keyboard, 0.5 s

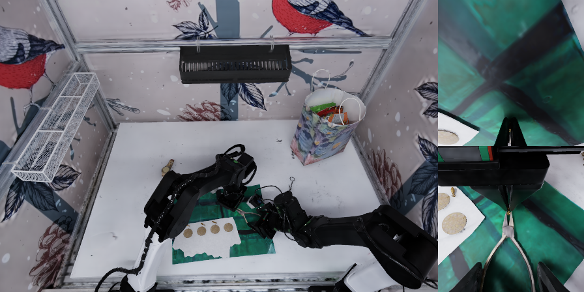R 121 861 377, -61 67 42, 57 0 82, 61. L 47 869 428, 8 100 -4, 56 -1 83, 4. Camera 886, -1 77 64, 100 1 0

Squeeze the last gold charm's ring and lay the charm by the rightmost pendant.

R> f1 z12 L> d2 s1 x3
